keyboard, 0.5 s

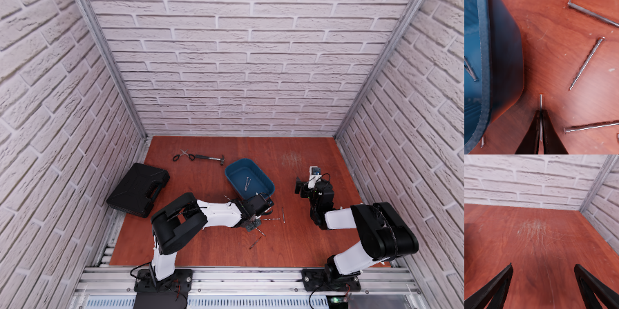R 365 791 503, 8 36 93, 99 -10 -5, 89. L 98 867 358, 24 89 39, 50 22 -83, 2. Camera 882, 1 77 64, 100 -1 0

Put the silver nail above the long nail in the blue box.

L> d7 r58 s14 j1 x2
